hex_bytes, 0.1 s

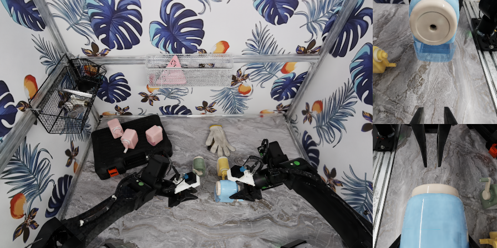R 161 676 305, -77 64 0, 0 0 100, 56. L 26 712 300, 86 51 2, 4 -2 -100, 21. Camera 872, 0 74 67, 100 0 0

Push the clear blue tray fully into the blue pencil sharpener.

80080080080C7F880ED668057F77FC800800800C97
